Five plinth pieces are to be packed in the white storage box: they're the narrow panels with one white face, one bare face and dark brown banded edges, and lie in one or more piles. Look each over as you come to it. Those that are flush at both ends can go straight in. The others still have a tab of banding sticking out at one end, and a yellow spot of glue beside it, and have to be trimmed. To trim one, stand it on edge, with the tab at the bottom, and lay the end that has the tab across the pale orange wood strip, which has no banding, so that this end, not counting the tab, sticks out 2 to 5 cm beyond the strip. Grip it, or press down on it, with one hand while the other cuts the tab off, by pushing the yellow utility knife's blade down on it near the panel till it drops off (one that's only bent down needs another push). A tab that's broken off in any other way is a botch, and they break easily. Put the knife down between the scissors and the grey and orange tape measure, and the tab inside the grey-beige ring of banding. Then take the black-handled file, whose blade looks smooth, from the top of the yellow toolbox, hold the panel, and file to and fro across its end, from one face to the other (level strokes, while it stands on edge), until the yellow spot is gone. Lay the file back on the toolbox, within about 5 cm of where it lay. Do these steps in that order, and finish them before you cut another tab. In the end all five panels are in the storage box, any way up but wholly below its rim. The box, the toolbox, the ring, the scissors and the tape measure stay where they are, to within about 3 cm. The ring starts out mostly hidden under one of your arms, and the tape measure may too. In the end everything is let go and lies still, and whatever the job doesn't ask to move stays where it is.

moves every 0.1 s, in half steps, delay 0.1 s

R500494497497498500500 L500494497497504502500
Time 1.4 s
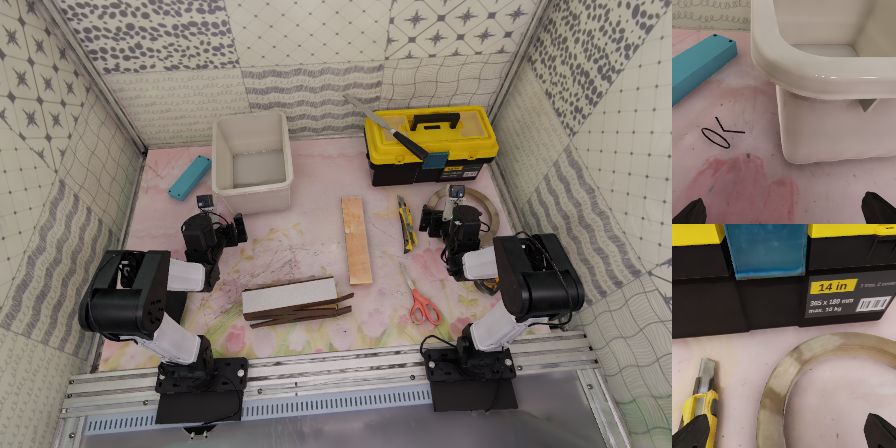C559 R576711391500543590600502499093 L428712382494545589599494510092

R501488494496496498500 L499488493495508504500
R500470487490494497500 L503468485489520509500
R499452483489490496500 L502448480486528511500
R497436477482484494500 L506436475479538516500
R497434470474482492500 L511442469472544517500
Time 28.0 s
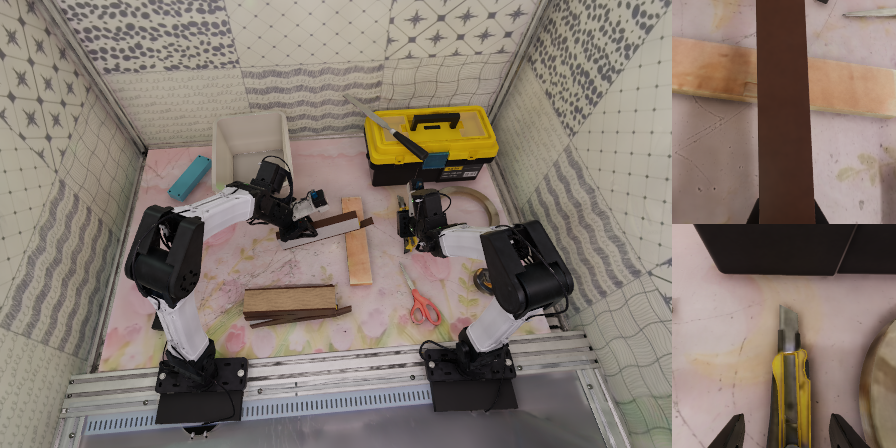C559 R555720389491571570599502510051 L490711371565576508521492403022

R505516494492510496500 L487500525518496506490
R505516491492506493500 L488500524515496506490
R504516492494504492500 L488500524515496506490
R504514492495502494500 L490500523515496506490
R502514493495502494500 L490498520511496504490
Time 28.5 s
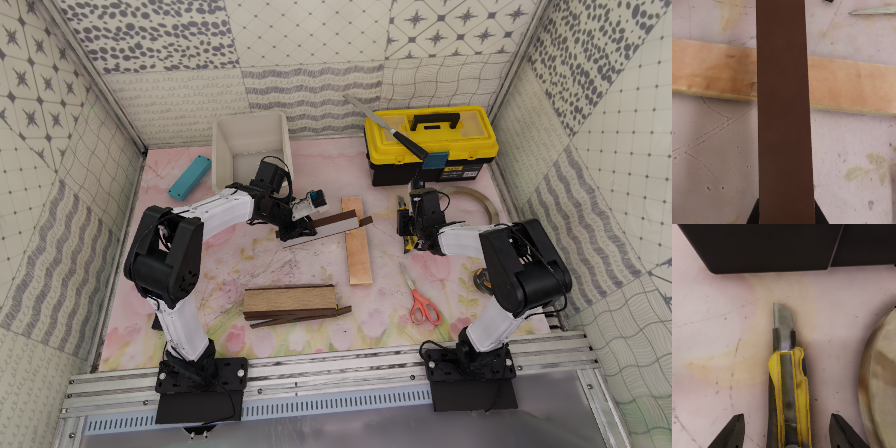C559 R555721389493572569600503507051 L490711372564576512522497402022

R504512495496502495500 L494498515508498504490
R503508498 L496500508
L498500504
hold
hold
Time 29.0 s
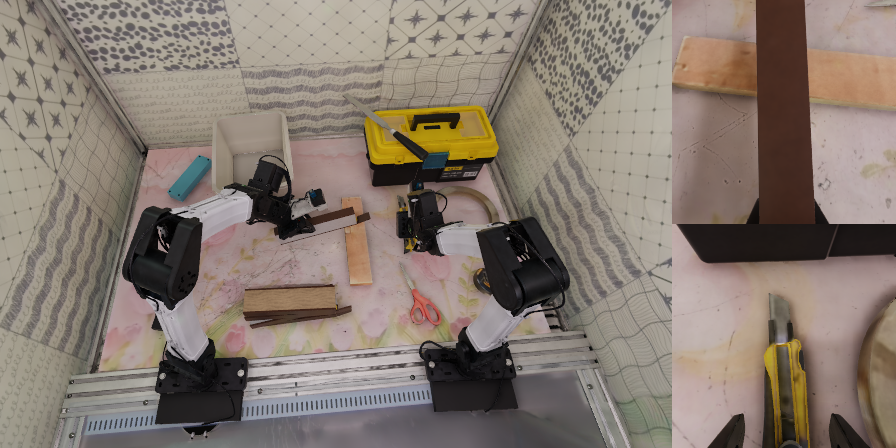C559 R555722388495573568600501506051 L489711374562577515523501403022

hold
R498498507
R497500512
R498500517
R499504516
R500508513
R501510514
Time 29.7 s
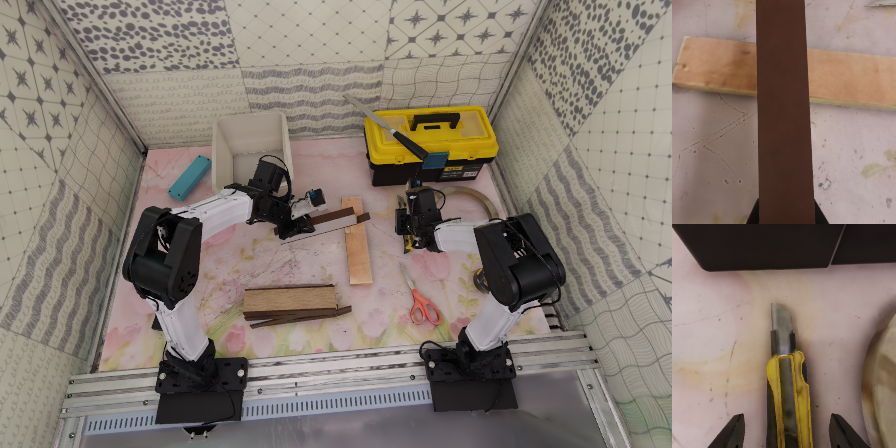C559 R555723391495574568600501506051 L489711374562577515523501403022

R501510514
R501506517
R498506517
R499506518
R501508517
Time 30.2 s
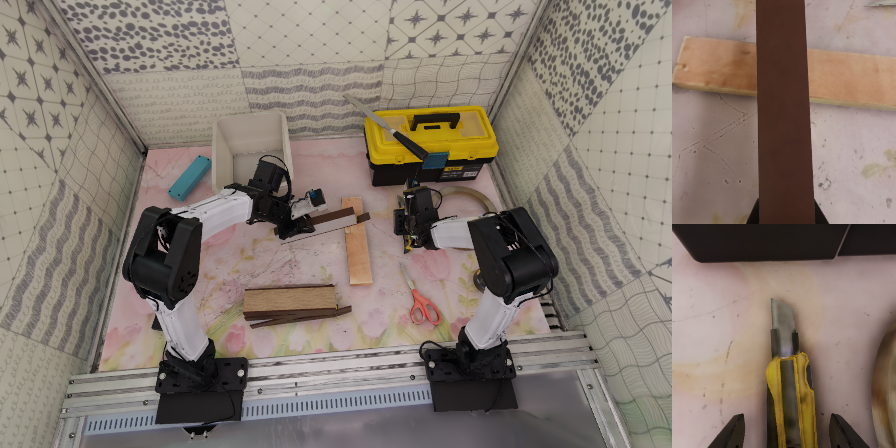C559 R554726392496575566600500506051 L489711374562577515523501403022

R501508517
R501508517
R501504517
R501504514
R501504514507500502500
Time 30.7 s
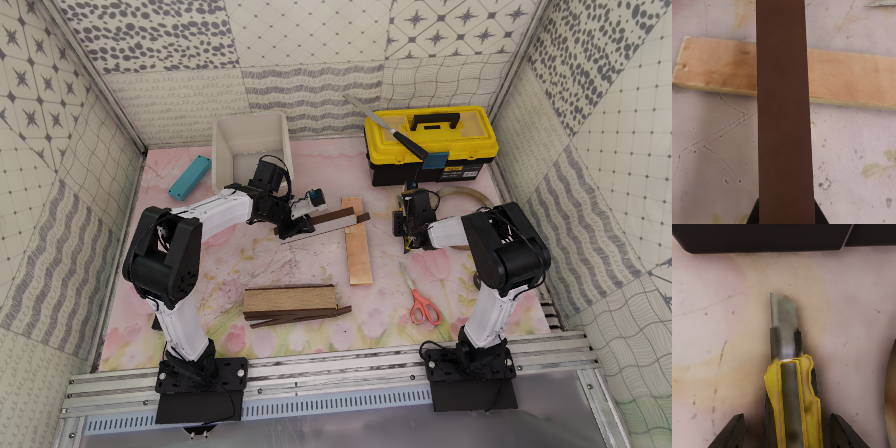C559 R554729393496575566600500506051 L488711374562577515523501403022

R501508512
R503510510
R502512506
R504516502
R506520495
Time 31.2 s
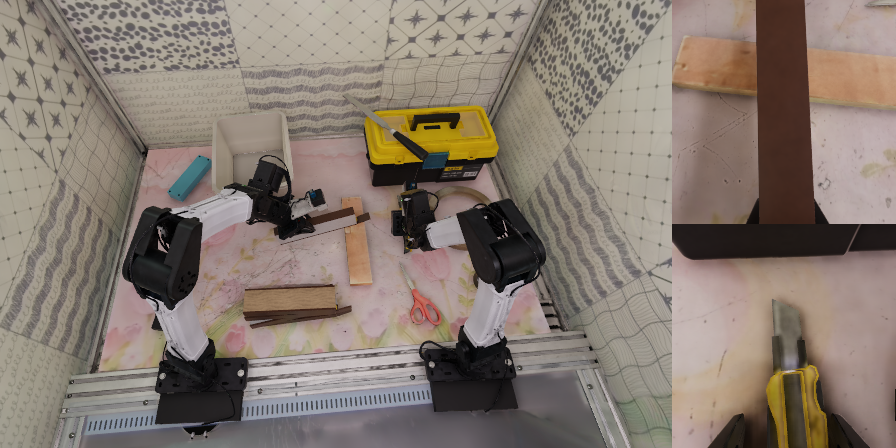C559 R553730395495573568600501506051 L488711374562577515523501403022

R507524489
R509528485
R509528483494498499500
R508528481492498499500
R508528478490498497500
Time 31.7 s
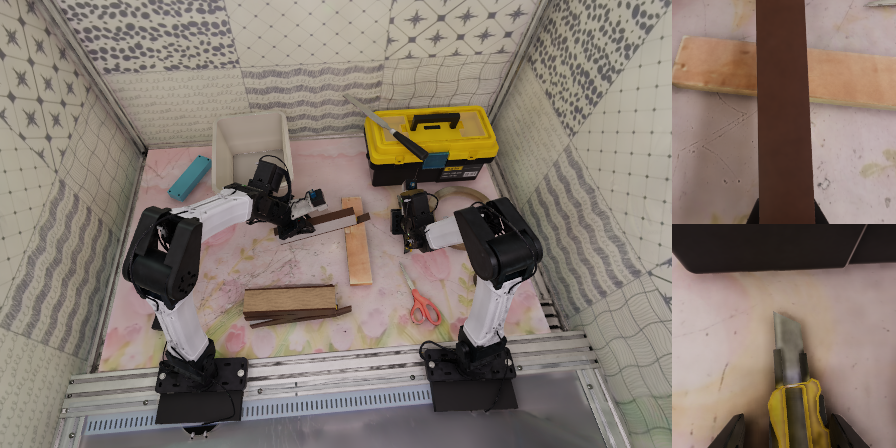C559 R553730397495571571600501505051 L489711374563577515523501403022

R508528478490498497500
R510528477490498497500
R510528477490498497500
R508528478490498497500
R500500500500500500500
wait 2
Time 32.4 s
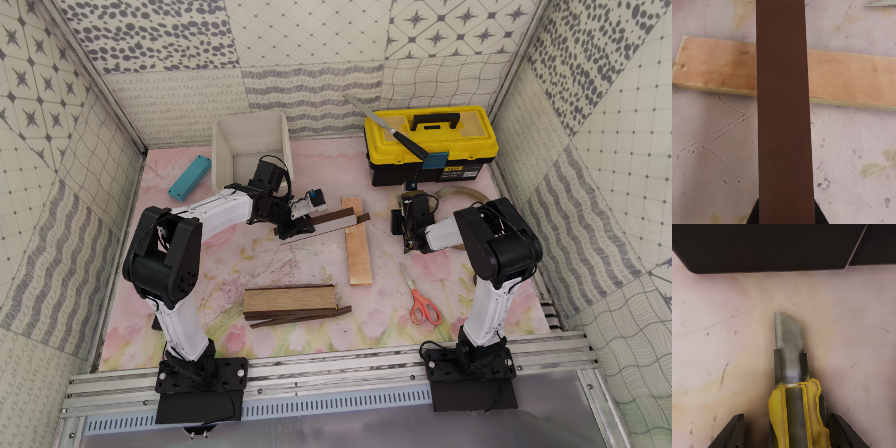C559 R553730396495570572600501506051 L489711374563577515523500403022

hold
R500500500500500500460
R500500500500500500460
R497500500498500501467
R497500500498498501468
R497500500500500500468
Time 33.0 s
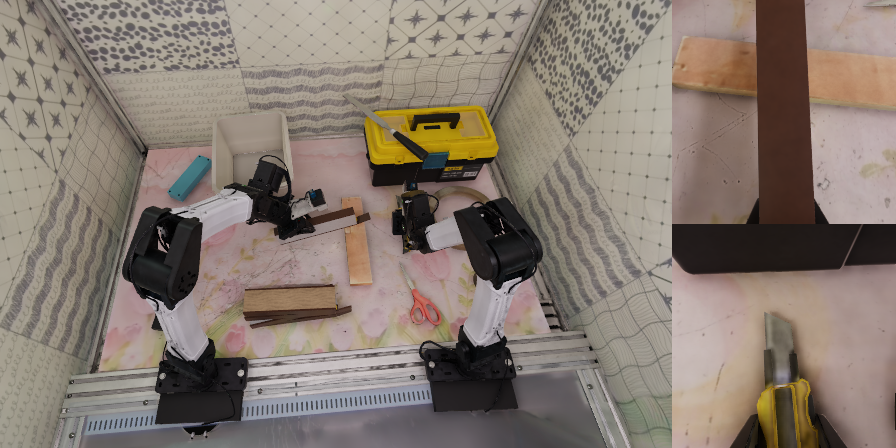C559 R554730397496570572600501505033 L489711374563577515523500403022

R499490496497498500490 L503500500
R501480492496498501490 L506500501
R506458475493498498490 L510500503
R510436457492496496490 L515502503
R513426449499494488490 L521504504
R510418454511490481490 L525508503
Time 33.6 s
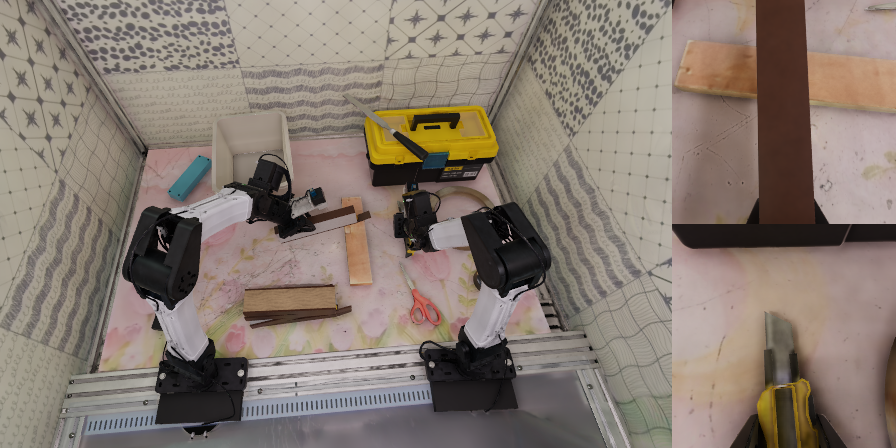C559 R555728389496577564600499507033 L489710375563576516523501403022

R509426470519484470490 L529510505
R505434481524480459490 L531512507496500501490
R505434496527478453490 L529518511494498502490
R508428507532478450490 L530524509492498503490
R508422514535478450490 L532528505490498503490
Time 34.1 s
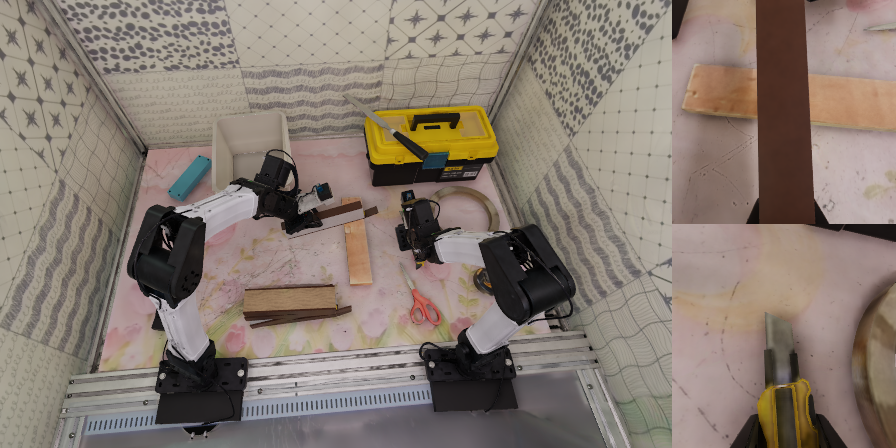C559 R556724380504576565595478521033 L495708377565575516522502402022

R508420517537480450490 L534532504489498506490
R506420518537480450490 L530534502488500507490
R505420519540480451490 L527536502488500507490
R502418522543480451490 L522538498488500507490
R500418523544482453490 L516538495488500507490
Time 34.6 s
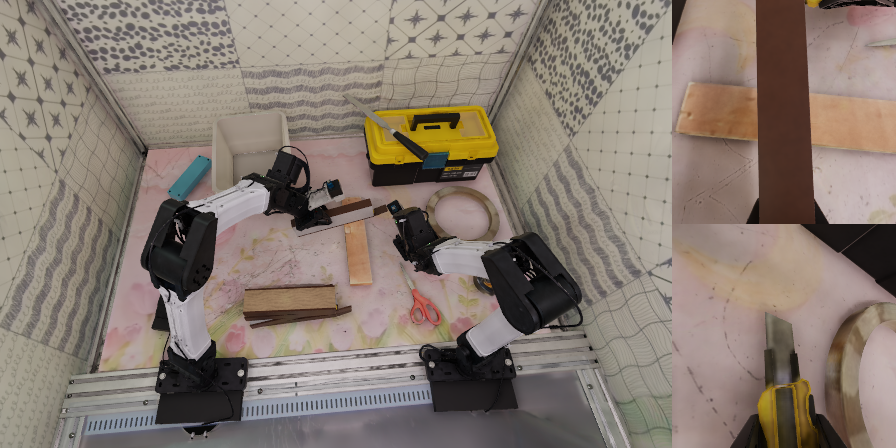C559 R558721376514569571578448535033 L500709379565575513521499402022

R498416527544484453490 L514540492488500507490
R498412530544484456490 L513540490489500506490
R497410532543486454490 L513540490489500506490
R499412531540486454490 L514540489491500505490
R498414530539486452490 L515538491494498505490
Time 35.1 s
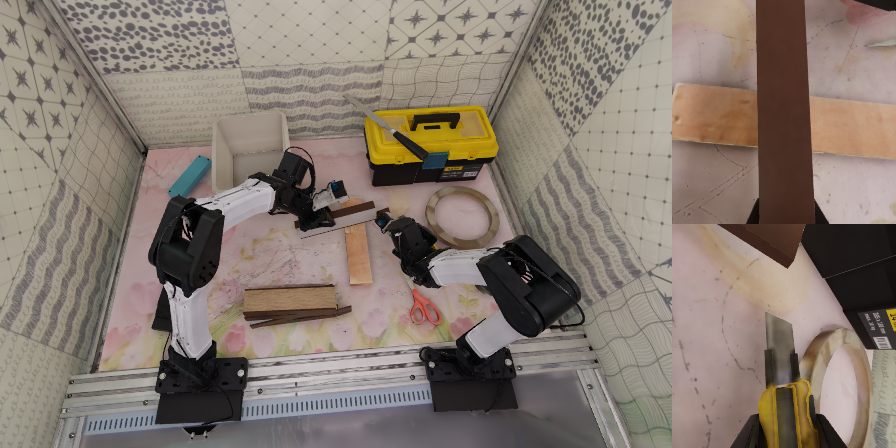C559 R558717376521556580551424540033 L502711378564576510520495402022

R500420526536488452490 L515536491495498504490
R502426519533488451490 L511538491498498504490
R501424514532488453490 L505544494501498504490
R499424511529488452490 L498550494501498504490
R495424509527486453490 L494556492502498506490
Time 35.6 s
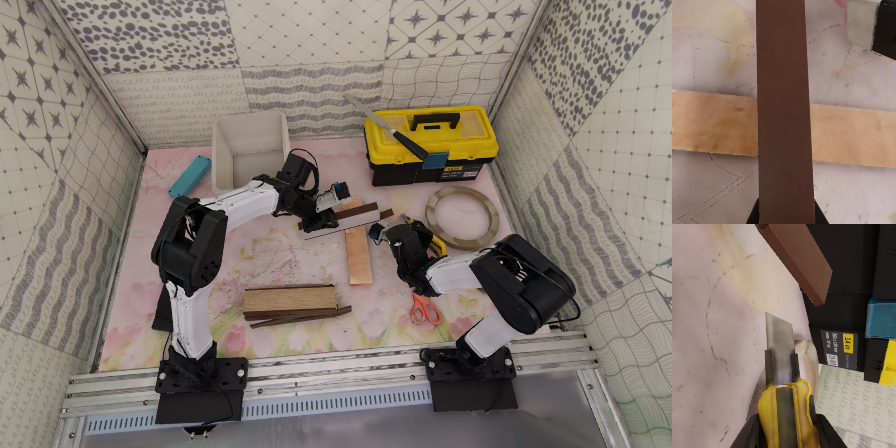C559 R558714376526543586517410540033 L504712378565575510520496402022

R492426506526486455490 L496552495504496505490
R491428502526486455490 L497548500506496505490
R484430499524486459490 L500542503508494507490
R480430498523486462490 L502536506508494507490
R473434498523492474490 L502534503505496506490
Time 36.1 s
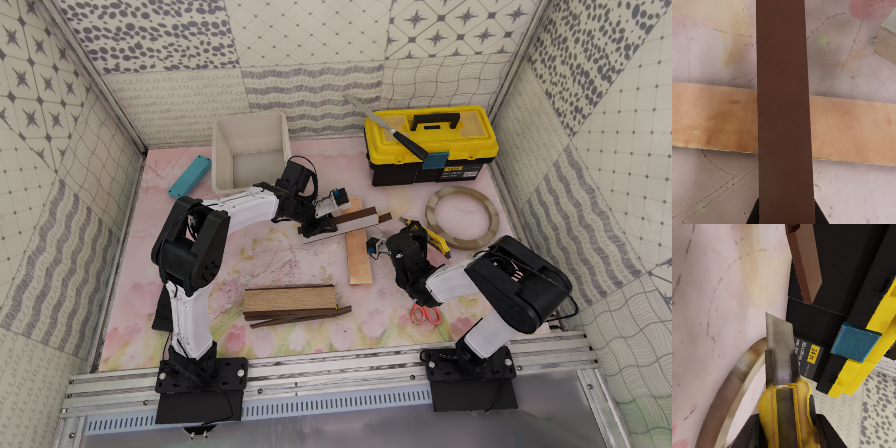C559 R556710374524534591482410539033 L504716377565575513521499402022

R473442498523496484490 L503532500502496506490
R477448500521500494490 L499534498501496507490
R488448504520504500490 L498536497501496507490
R489448506521508507490 L498538494499496508490
R486450505520508510490 L498538494498496507490
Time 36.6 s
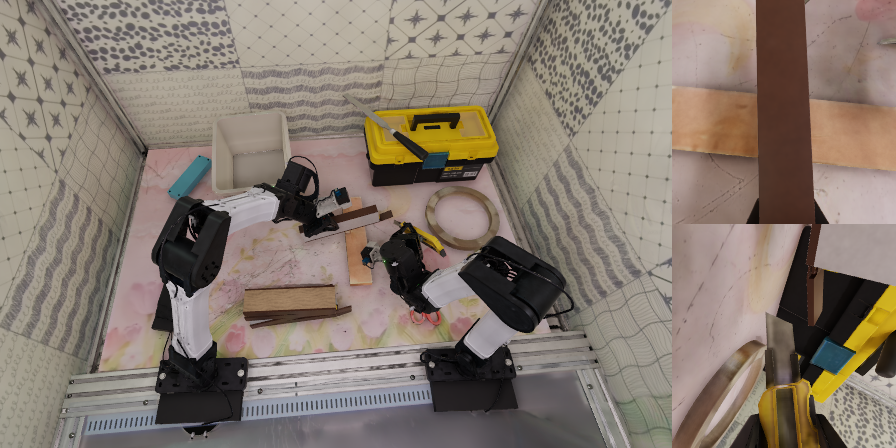C559 R552710372522531593469412537033 L504716378565574515522501402022

R481454505519508511490 L498534494498498507490
R479456506519508511490 L498526497
R483456508518508514490 L497516500
R486458508518510514490 L498506501
R492456509518510514490
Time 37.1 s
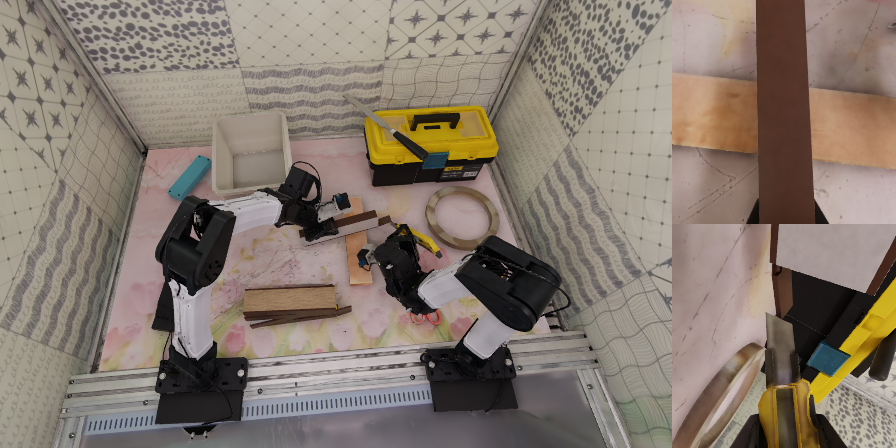C559 R550710371522531593467413536033 L504720377563576515523500403022

R491454512518508514490
R493454511518508514490
R494454512518508514490
R494452512518508514490
R494452512518508514490
R493456511518506514490
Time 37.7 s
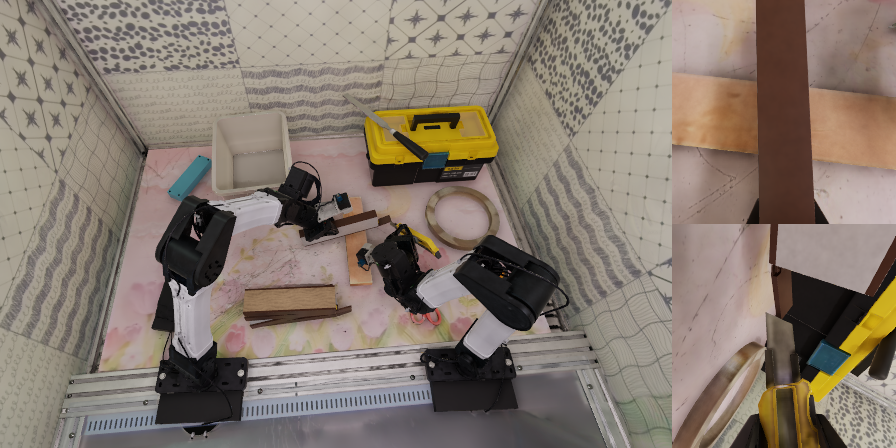C559 R549709372523529593468412536033 L504720377563576515523500403022

R495464506515504513490
R496472505513504510490
R498480504508502507490
R498490501
hold
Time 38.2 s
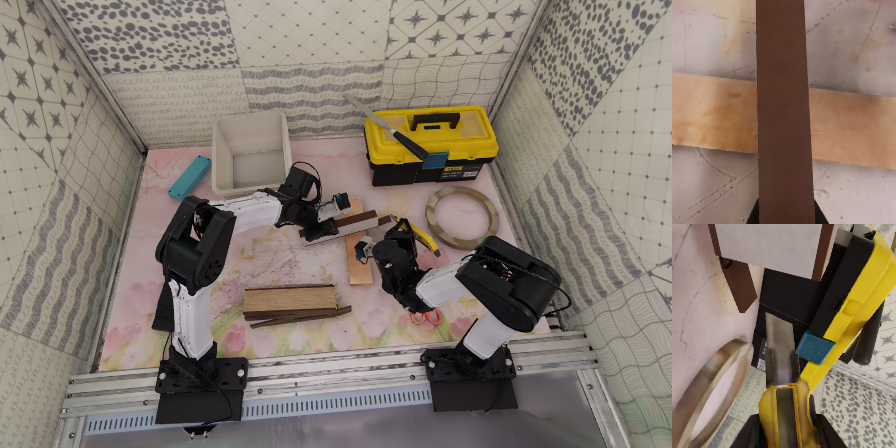C559 R549704373525524594474408530033 L504720378563576515523500403022

hold
R499504498
R499504498
R499504498
R500504500
R500504500
R500504500
R500504500
R500504500
R500504500
R500504500
R500504500
hold
R494506502
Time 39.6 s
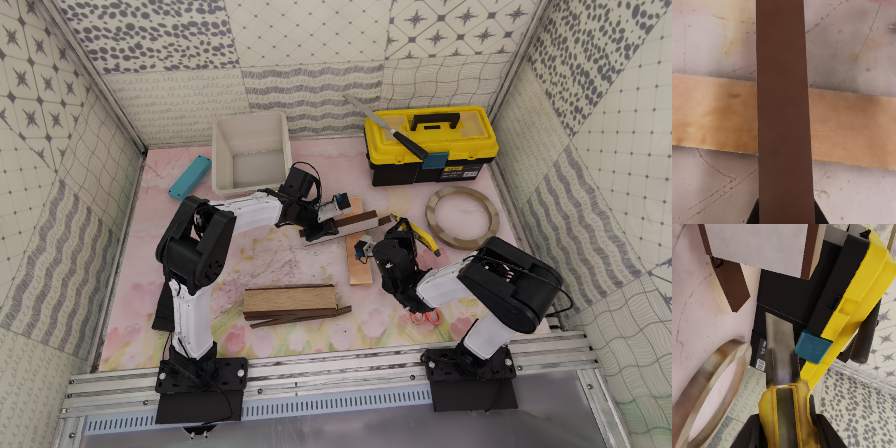C559 R549704373524524594474408530033 L504720378563576515523500403022

R490510503 L500500500
R481514505
R474520505
R475522504
R482520504
R493516501503506500490
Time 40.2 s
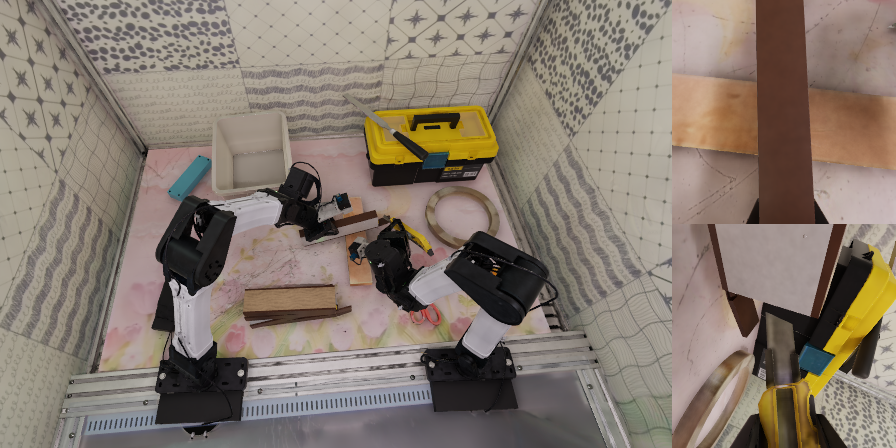C559 R544708374522526594472409532033 L504720378563576515523500403022

R498512501504506502490 L500498500
R503512500505506504490
R506512501505506504490
R510514500505506504490
R512514499504504502490
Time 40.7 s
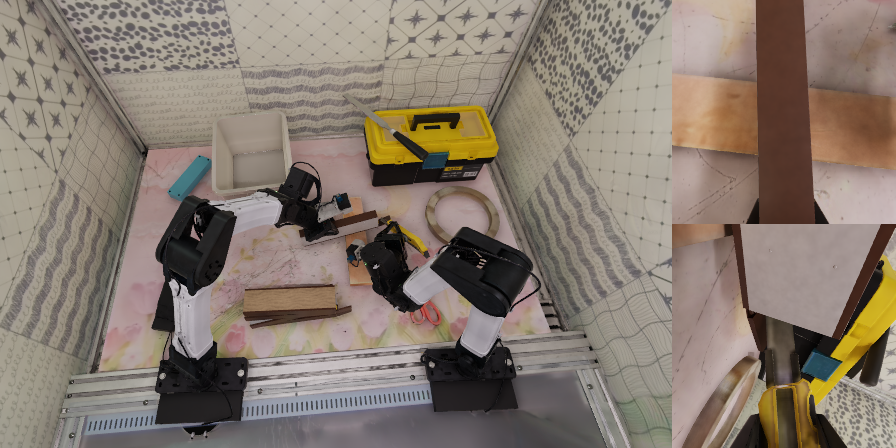C559 R543711374523526594472409532033 L504720378563576515523501403022

R513516497506504501490
R518518494
R519522492
R522524493499504496490
R521524491497504492490
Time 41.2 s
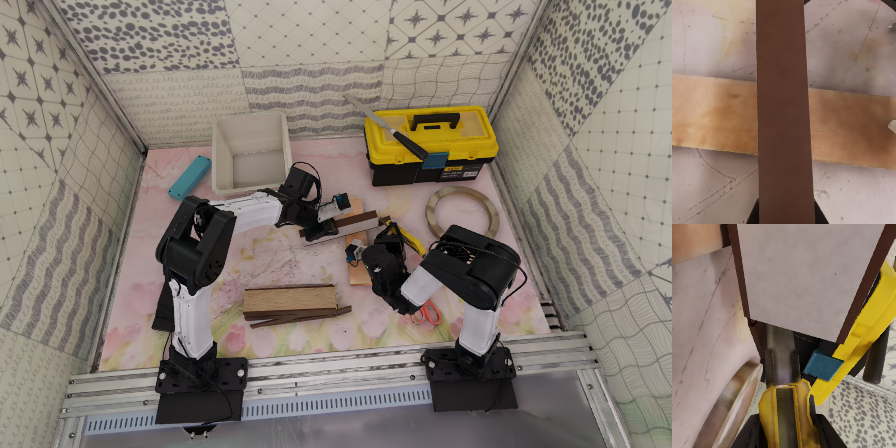C559 R543712374522523595477407528033 L504720378563576515523501403022

R523524490495504491490
R523524490495502491490
R523524490495502491490
R521524491494502489490
R521522491494502489490
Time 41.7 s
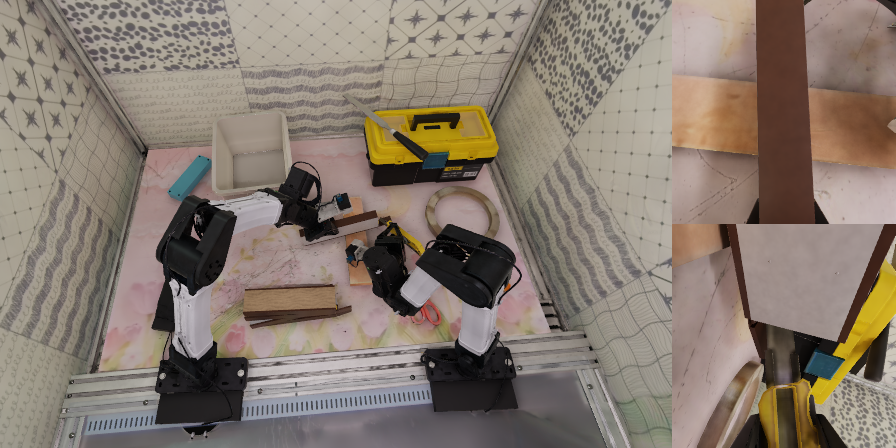C559 R543712374522522595478406527033 L504720378563576515522501402022

R521522491493502488490
R521522491493502488490
R518520494493502488490
R508510497498502494490
hold
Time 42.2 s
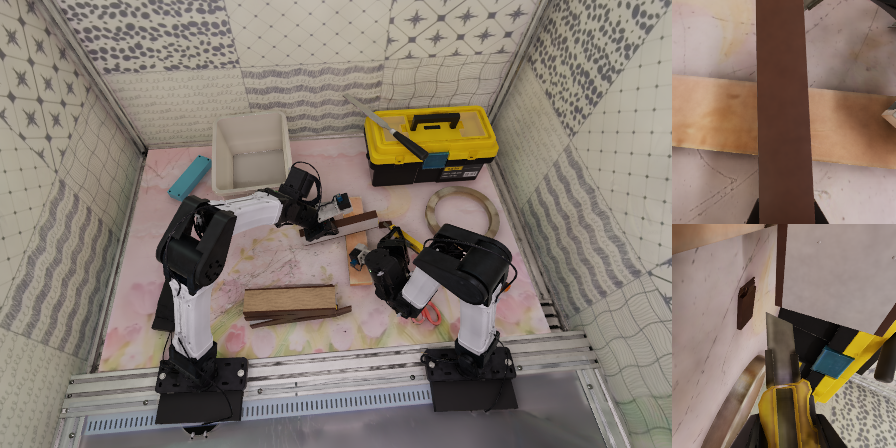C559 R546716373524524594473409531033 L504720378563576515522501402022

R498496501
R498492501
R498492501
R498492501
R498494501
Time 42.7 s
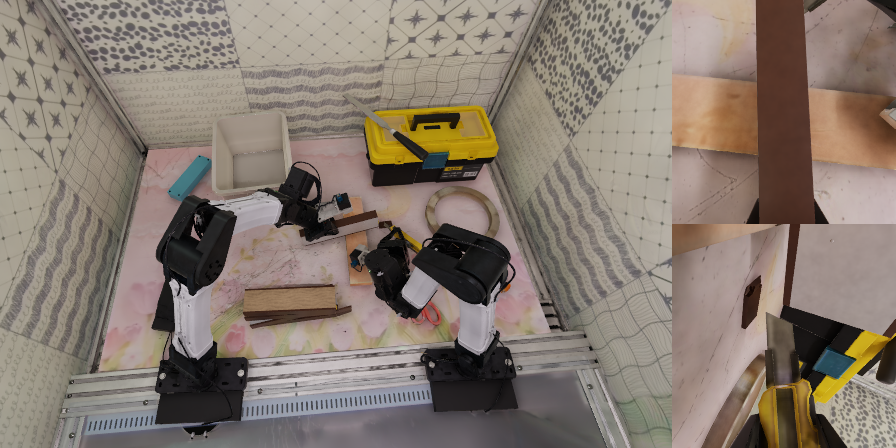C559 R546716373524524594472409531033 L504720378563576515522501403022

R498494501
R498496501
hold
hold
hold
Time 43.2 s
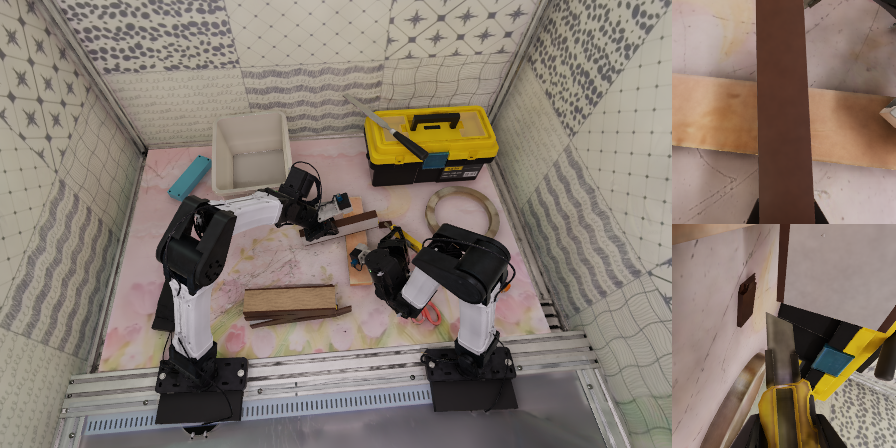C559 R546715373525523594473408530033 L504720378563576515523501403022

R510490503
R518480504498500501490
R533472497495500509490
R544468491489500516490
R546488474482500526490
R542516462473500534490
R538540448467500539490
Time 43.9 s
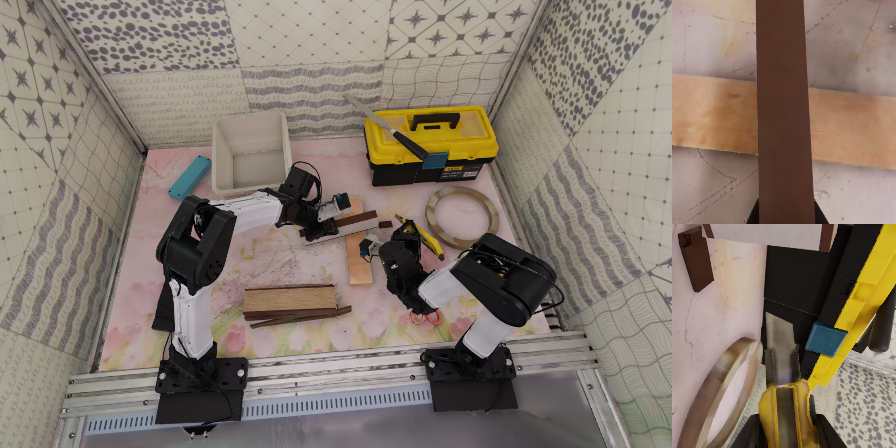C559 R554706372525527593488405530033 L504720378563576515523501403022

R539552439462500542490
R541556435462502545490
R542558434460504546490
R540560438460504546490
R539562442458504548490
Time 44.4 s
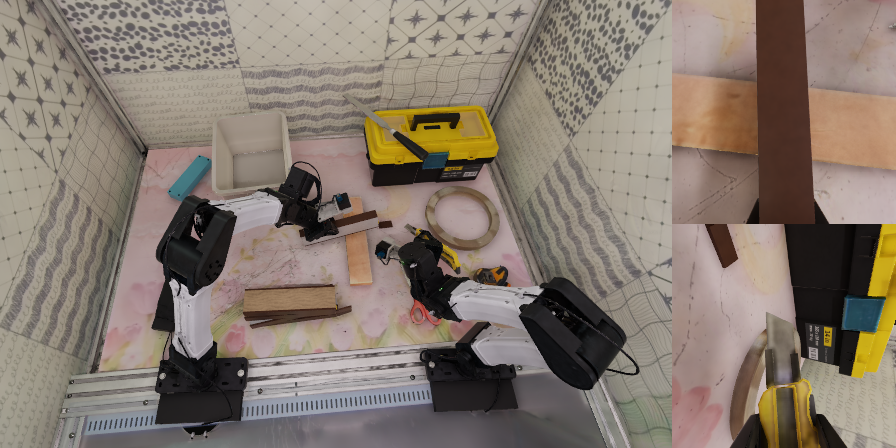C559 R563708363518545588517411542033 L504720378563576515523501403022

R534562446458502548490
R526560449460500549490
R515554451461498551490
R505550451463496554490
R493546449465494555490
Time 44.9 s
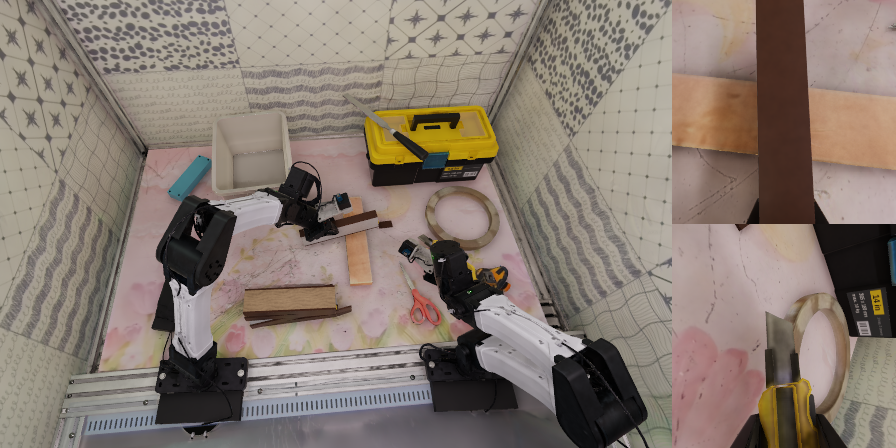C559 R572713358508561578546428552033 L504720378563576515523501403022

R485544445466492557490
R477544442464490558490
R472546441463490560490
R469546441463490560490
R466542443464490561490
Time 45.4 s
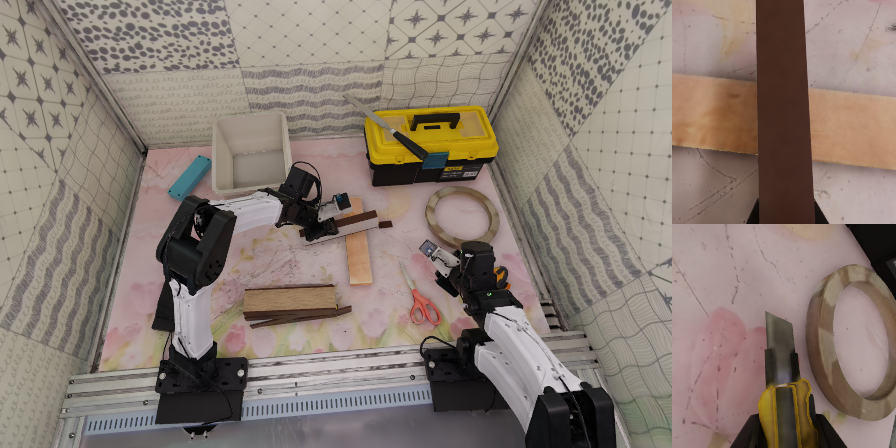C559 R576718352492572569567452557033 L504720378563576515523501403022

R467532447467490561490
R466526453468490563490
R466520460473488559490
R464508470480486556490
R464502483492484545490
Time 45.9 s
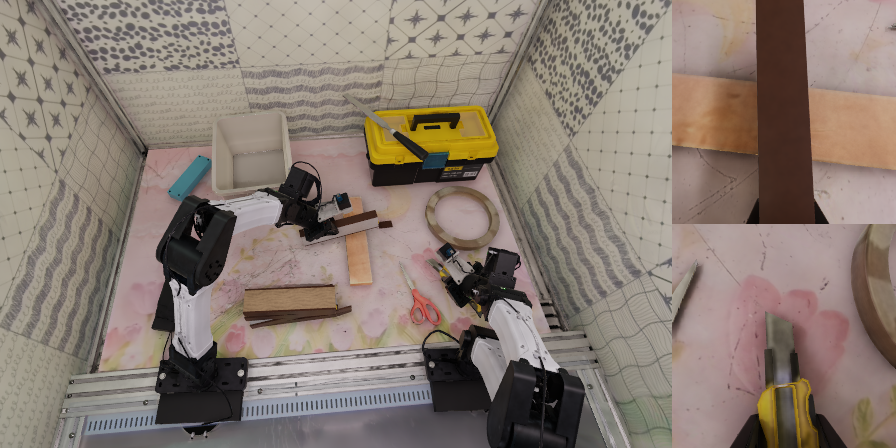C559 R577726344473579555580487558033 L504720378563576515523501403022

R464500493499484534490
R465500497502484526490
R470498501506486521490
R474502500506490518490
R475506497505490516490
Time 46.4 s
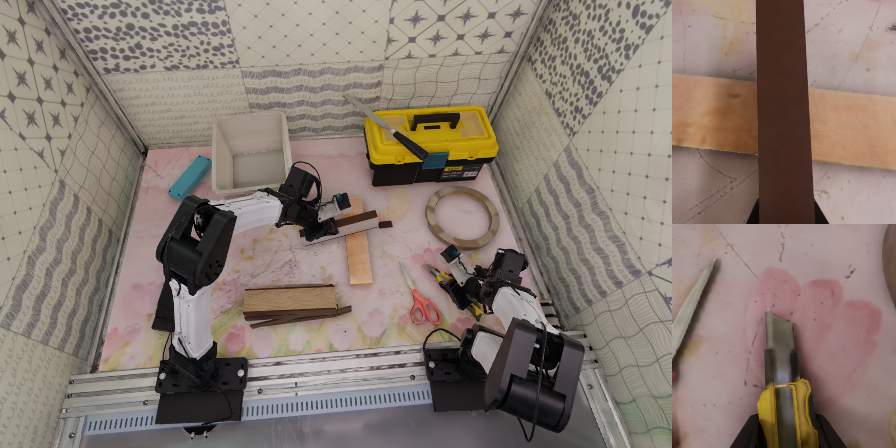C559 R576728344464578551579496561033 L504720378563576515523500403022

R474508492502492516490
R474506492501492514490
R474502492503492513490
R474502490501492514490
R475502487499494516490
